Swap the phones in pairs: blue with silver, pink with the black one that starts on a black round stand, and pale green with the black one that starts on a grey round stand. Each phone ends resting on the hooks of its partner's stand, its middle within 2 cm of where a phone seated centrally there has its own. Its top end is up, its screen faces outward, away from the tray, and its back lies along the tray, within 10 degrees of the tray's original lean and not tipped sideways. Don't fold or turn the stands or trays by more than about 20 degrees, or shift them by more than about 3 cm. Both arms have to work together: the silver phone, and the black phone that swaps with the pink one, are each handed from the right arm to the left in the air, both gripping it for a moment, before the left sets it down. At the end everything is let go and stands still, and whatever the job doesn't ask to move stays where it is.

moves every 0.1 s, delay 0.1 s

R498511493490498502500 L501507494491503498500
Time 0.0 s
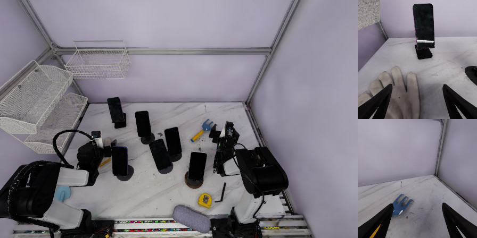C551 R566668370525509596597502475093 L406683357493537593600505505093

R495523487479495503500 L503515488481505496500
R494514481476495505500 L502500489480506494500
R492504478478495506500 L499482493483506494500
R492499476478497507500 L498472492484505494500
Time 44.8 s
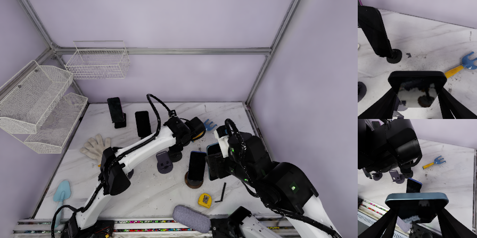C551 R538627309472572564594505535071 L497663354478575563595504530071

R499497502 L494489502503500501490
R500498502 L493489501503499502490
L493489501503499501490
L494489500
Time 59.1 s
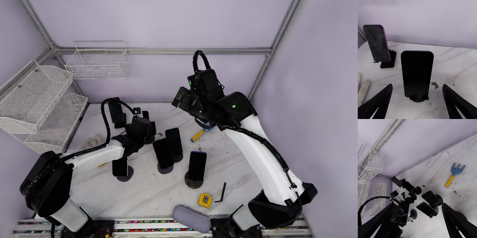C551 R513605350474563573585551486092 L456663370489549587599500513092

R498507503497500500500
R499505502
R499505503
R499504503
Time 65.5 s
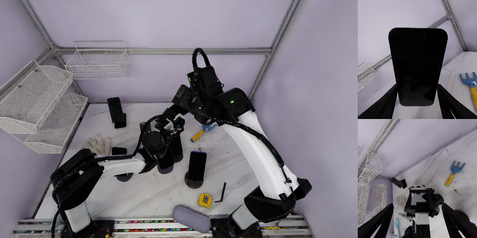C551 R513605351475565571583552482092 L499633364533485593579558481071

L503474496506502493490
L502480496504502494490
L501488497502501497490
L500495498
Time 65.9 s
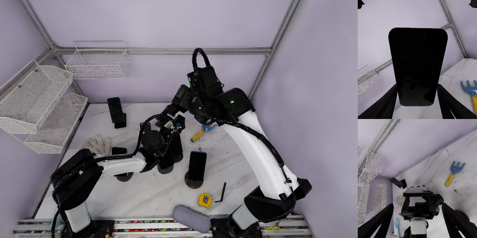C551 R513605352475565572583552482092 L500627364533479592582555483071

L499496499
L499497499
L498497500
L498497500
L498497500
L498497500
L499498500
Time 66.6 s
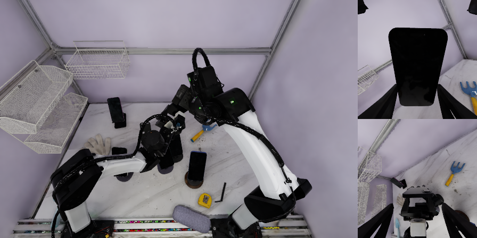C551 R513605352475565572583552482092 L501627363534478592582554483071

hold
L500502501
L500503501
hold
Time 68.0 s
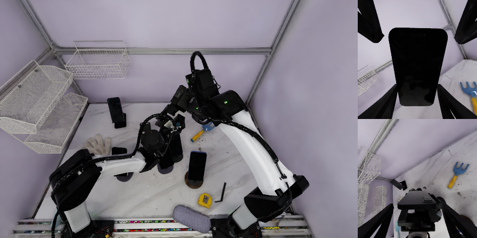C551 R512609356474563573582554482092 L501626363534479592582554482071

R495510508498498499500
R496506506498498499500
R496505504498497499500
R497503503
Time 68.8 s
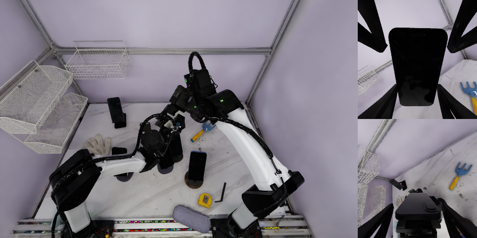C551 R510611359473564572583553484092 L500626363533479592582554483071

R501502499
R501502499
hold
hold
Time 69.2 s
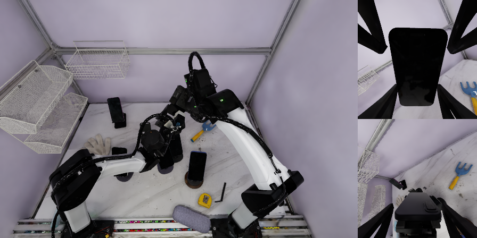C551 R510611359473565571583553484092 L500626363533479592582554483071

hold
R500500500500501500465
R500500500500501500465
R500500500500501500482
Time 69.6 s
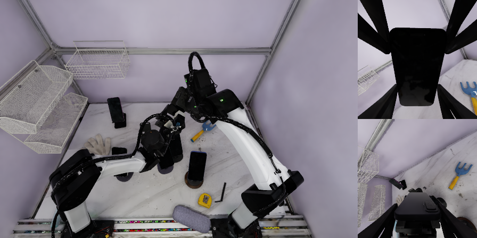C551 R510612358473565571583553484074 L500626363533479592582554483071

R500500500500501500487
R500500500500501500487
R500500500500501500487
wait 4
L500500500500500500523
L500500500500500500523
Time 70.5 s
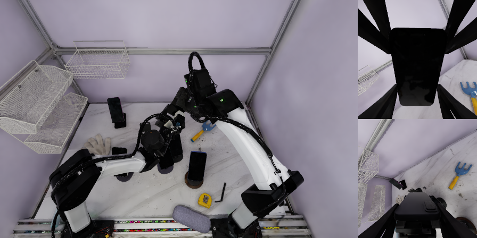C551 R510612358473565571583553484071 L500626363533479592582554483071

L500501500500500500516
R499494501503499502490 L501504500
R499493501503499502490 L501504500
R499493501503499502490 L500504500
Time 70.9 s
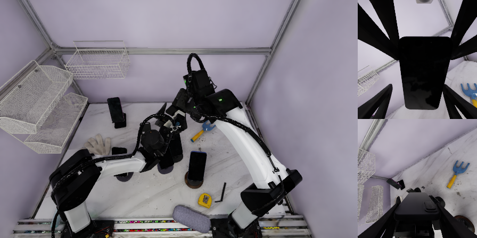C551 R511613358475567570584551481071 L500625363533477592583553483092

R498493501503499502490 L495504493500499500500
R498493500503499502490 L490504485501498499500
R499494500503499501490 L489519476495499500500
R500495499 L489532470490500502500
R500496498 L473532476483499498500
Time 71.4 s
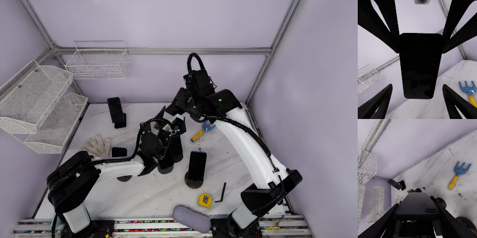C551 R511613359474566571583552482071 L499628359533478592583553482092

R500496498 L455530486477497495500
R512502499499500495490 L439527499473493492500
R523508499498501490490 L430528510471489490500
R535513500496503487490 L430538519470487490500
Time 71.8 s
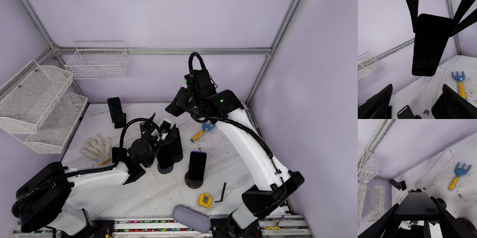C551 R511612359474564572584552484071 L486629354530491595587542476092

R545516500495505486490 L435551521468487492500
R539515500495505488490 L439558525467487493500
R530513498495504491490 L442556526468488492500
R516510497496502494490 L444549530470488491500
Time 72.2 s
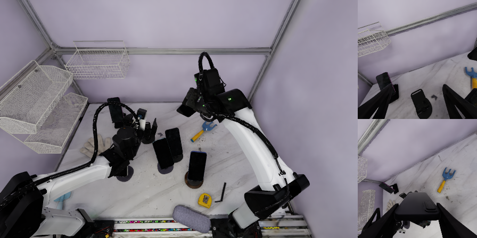C551 R523614361484567572587544479071 L463637362513512598595527484092

R508509496496501496490 L446542532473487489500
R505508495497501497490 L449546534474488490500
R504507496497501497490 L450556534473488491500
R504507496497501497490 L449563531472488491500
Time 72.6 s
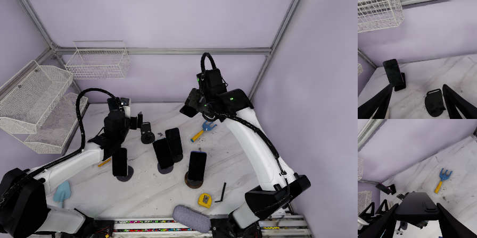C551 R525615361486568572588542478071 L443643375500531595599513496092

R504505497497501498490 L448561529472487491500
R503505497497501498490 L449555527475487491500
R502504498 L451551526477487491500
R501502499 L458545521480489492500
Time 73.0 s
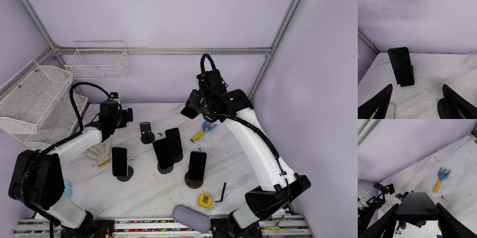C551 R525616360487570570589540477071 L425656388489551585599505510092

L465539519482491493500
L475531512486494495500
R499499502 L483524509489496497500
R499499502 L490522501491498498500
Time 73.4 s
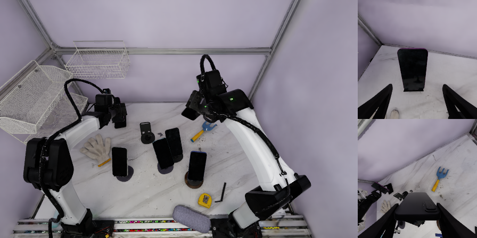C551 R526616359488571570589538476072 L414662396485560578598500519092

R499499502 L495520498492499499500
R499500502 L497520495493499499500
R499501502 L497519496494499500500
R499502502 L497518497494499500500
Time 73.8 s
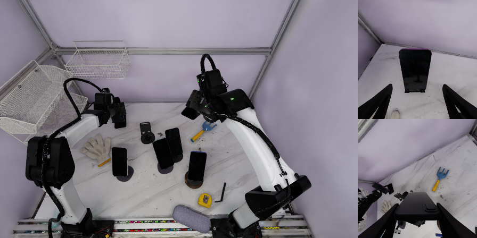C551 R526615359488570570589539476072 L413663397485562577598499520092

R499502502 L497518497494499500500
R499502501 L497516497495499500500
L497510497497499500500
L498503498
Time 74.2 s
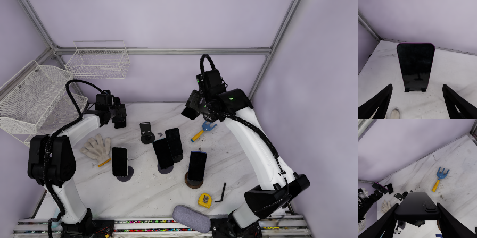C551 R526616360488571570589539476072 L412667396484565574598500520092

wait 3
L500506504501500500500
L499511509503500500500
L498522511
L497532510501500500500
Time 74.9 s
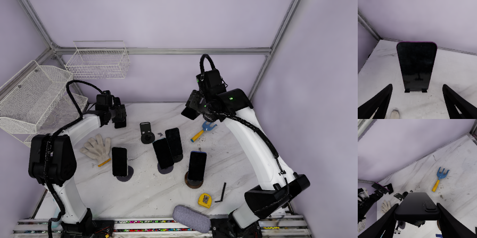C551 R526616360488571570589539476072 L412669397484565574598500521092

L498532506499500500500
L499526504
L501513503
L501505502
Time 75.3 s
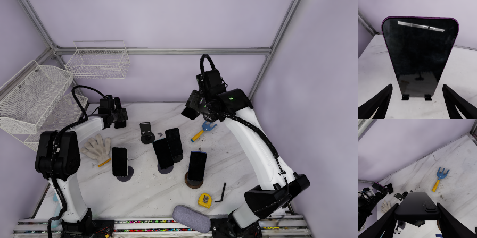C551 R526616360488571570589539476072 L411678399484567572598501522092

L501502502
L501503501
L501504500
L501504500
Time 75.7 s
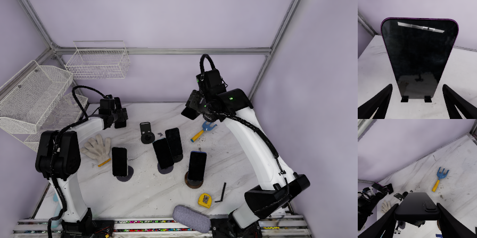C551 R526616360488571570589539476072 L411678399484566573598500522092

L501504500
L500502500
hold
hold
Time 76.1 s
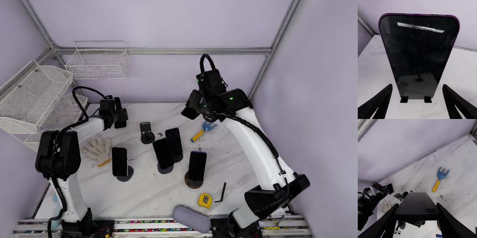C551 R526616360488570570589539476072 L411679399484566574598500521092

hold
hold
L500501500499500500465
L500501500499500500465
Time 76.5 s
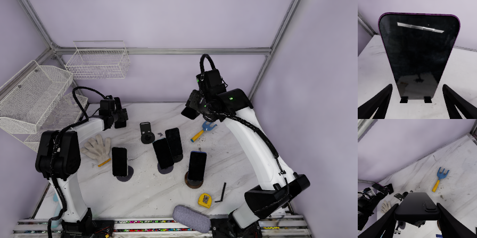C551 R526616360488570570589539476072 L411679399484565574598500521084

L500501500499500500482
L500501500499500500488
L500500500499500500488
L500501500499500500488
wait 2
L500499500498500500490
L500499499497500500490
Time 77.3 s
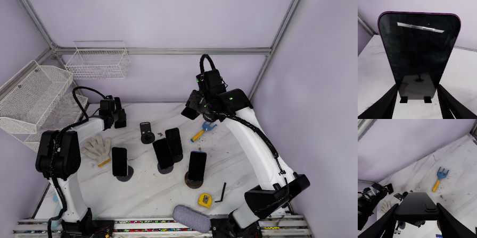C551 R526616360488571570589539476072 L411679399484566574598500521071

L499496499496500500490
L498494500496500500490
L497482503498499500490
L496472506
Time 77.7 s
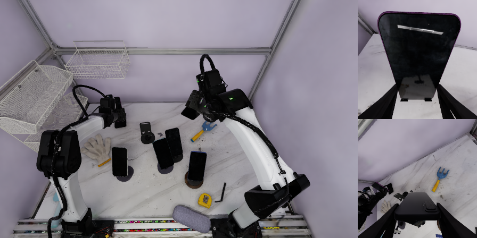C551 R526616360488571570589539476072 L411678400484569571598501521071

L501457503505498501490
L506443501510498500490
L521449478510499500490
L533449457510500500490
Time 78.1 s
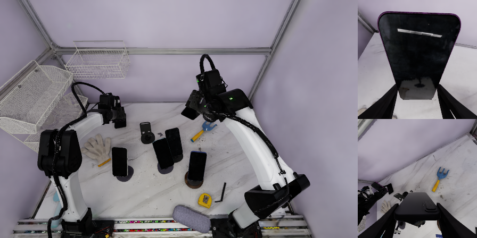C551 R526616360488571570589539476072 L411676399484572568598502521071

L547450442510501500490
L551454441510502499490
L552456452512500499490
L553460459512498498490
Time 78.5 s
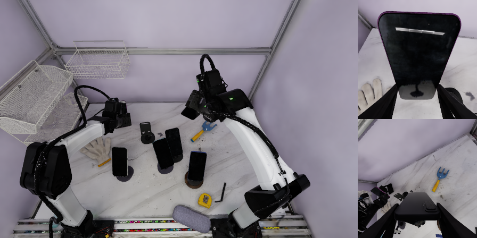C551 R526616360488571570589539476072 L427669380488571569599502515071

L559468476513497497490
L563476488514497497490
L551490498512496497490
L539500507510495498490
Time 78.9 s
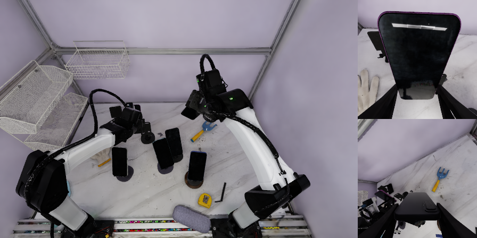C551 R526616360488570570589539476072 L449666370492568573600502509071

L524501512509495498490
L513494514510495498490
L507481514512495497490
L505474513512496496490
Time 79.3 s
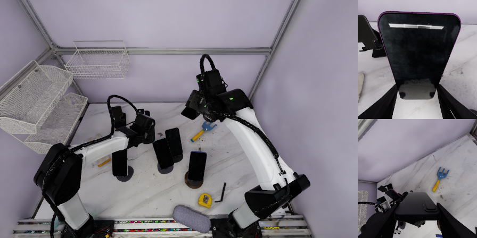C551 R526616360488570570589539476072 L457675370490570571599505509071

L504473512512496496490
L504474511511497496490
L503474510511497497490
L503475509510497497490
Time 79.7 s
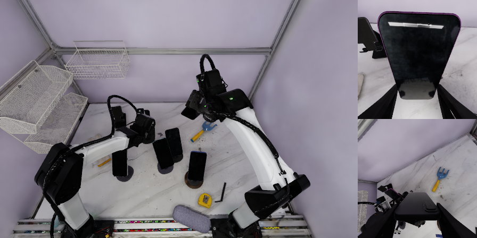C551 R526616360488570570589539476072 L457674371490568572599504510071

L503477508509497497490
L503481505507498497490
L502484504505499498490
L501488501503500498490
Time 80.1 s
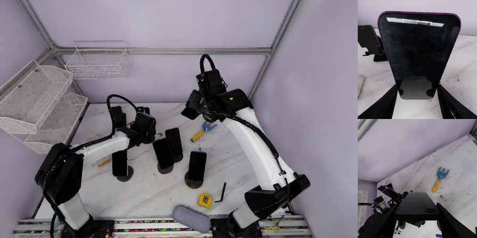C551 R526616360488570570589539476072 L457671373489564576599502513071

L500490500
L500493500
L500497500
hold
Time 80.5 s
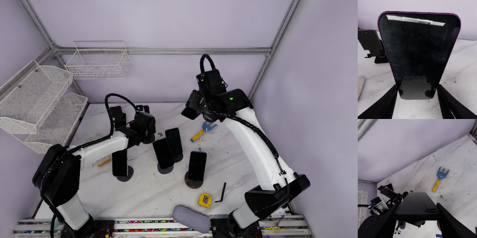C551 R526616360488570570589539476072 L457668373490562578599500513071

L500503499
L500503499
L500503499
L500503499
L500503499
L501502499
L501502499
L501502499
L500502499
L500502499
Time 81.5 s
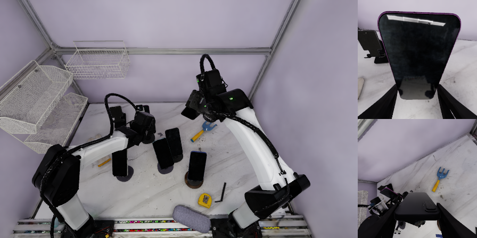C551 R526616360488570570589539476072 L458668373490562578599499513071

L500502499
L500505502501499500490
L500507504503499499490
L499515503
L498525500501499500490
L498530495498499502490
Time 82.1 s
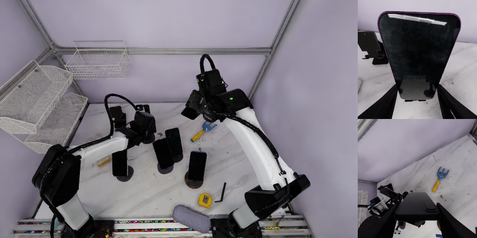C551 R526616360488570570589539476072 L458668374492560580599497513071

L499531492496500502490
L499526495497500502490
L498523496497499502490
L499519498498499502490
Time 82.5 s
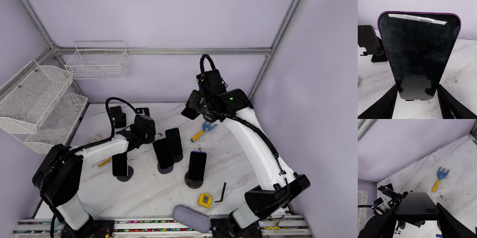C551 R526616360488570570589539476072 L457672373491561579599498513071

L500518498498499502490
L500519498498499502490
L499519498497499502490
L498517497497499502490
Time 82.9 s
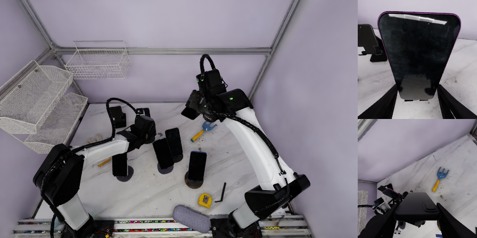C551 R526616360488570570589539476072 L458673373491561579599498512071

L497510498
L498502499
hold
hold
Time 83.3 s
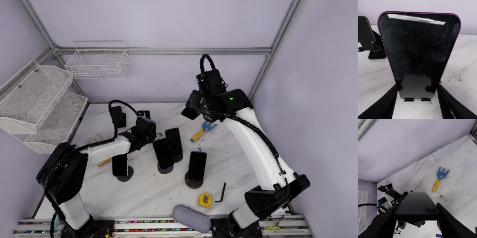C551 R526616360488570570589539476072 L458677372490563577599499513071

hold
hold
hold
R488496500501499505490 L500500500500500500523
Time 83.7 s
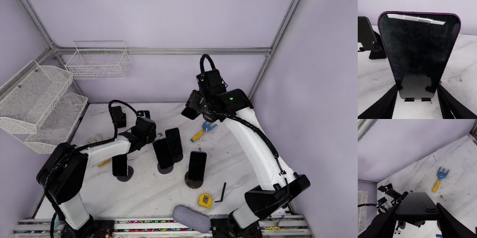C551 R526616360488570570589539476072 L457677372490562578599500513071

R475491500503499510490 L500500500500500500523
R463487499503497513490 L498496494498500501516
R454485497504495513490 L496494487495500503500
R462486499503496511490 L500484485495503503500
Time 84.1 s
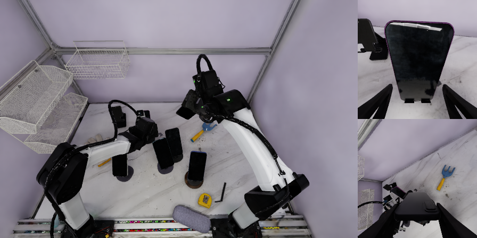C551 R519615358482569570587545478072 L457676372489562578599500514092

R471488502503497508490 L504471486497506503500
R483493506502499505490 L505443494506509502500
R490497507 L505421501513512502500
R492499507 L510410496521516505500
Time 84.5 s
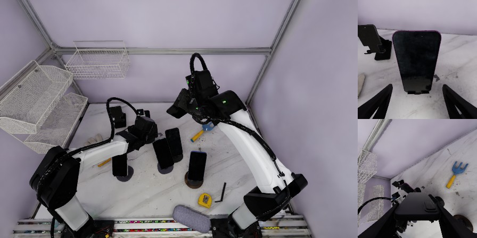C551 R512612357475566571584552482072 L458671369490562578599502511092

R492499507 L517408489527519508500
R494499505 L528422478531521512500
R496499503 L534439470532521515500
R499498501 L539457469531519517500
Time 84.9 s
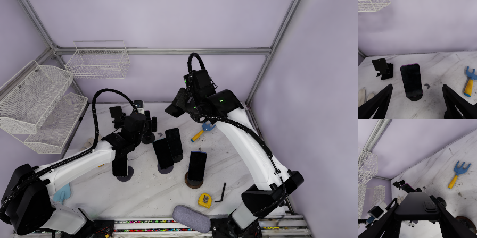C551 R511612358474565571583553482072 L464643365504537593600506494092

R499498501 L541461471532517517500
R500499500 L541462475533515516500
L540461478534514514500
L540466486534512514500
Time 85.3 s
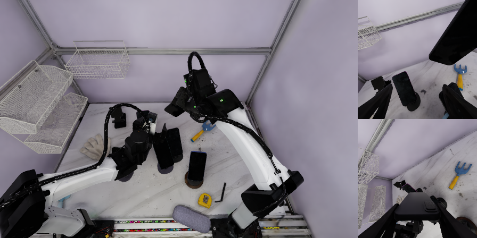C551 R510611358473565572583553483072 L478636355519511598594527479092

L541477492532511515500
L538486499527509515500
L534488502524508513500
L526487503518507509500
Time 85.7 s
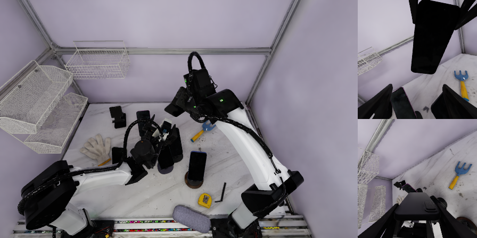C551 R510611358473565572583553483072 L489634354527490596587546481092

L522484504514506505500
L515482501511505502500
L512484500508505501500
L510490499505504501500
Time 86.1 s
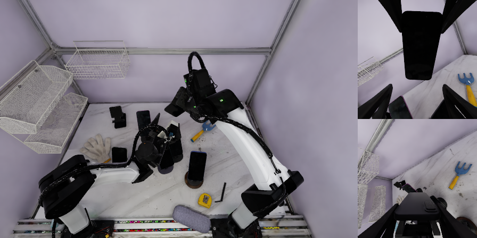C551 R510611358473565572583553483072 L493632355529481594584552485092

L510493500503504502500
L510495500502504502500
L510496500502504502500
L509499500501504502500
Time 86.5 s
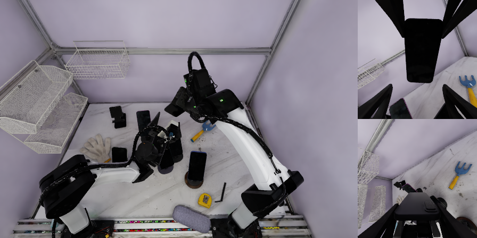C551 R510611358473565572583553483072 L494630355530478593584553485092

L506501500501503502500
L504501500
hold
hold
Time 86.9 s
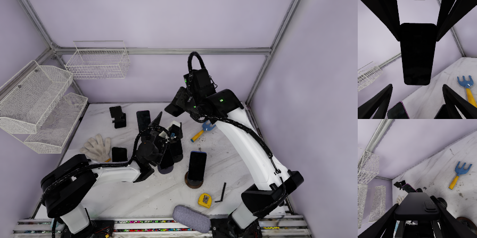C551 R510611358473565572583553483072 L496630355533478592582554483092

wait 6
L502500504499501501500
L505501509
L507500513
L507502516498501502500
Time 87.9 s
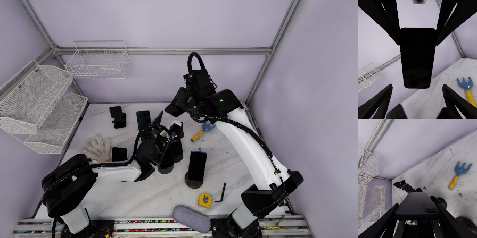C551 R510612358473565571583553482072 L497629356534477591582554483092

L504502518497500502500
L504501519
L503500516498500500500
L502501514
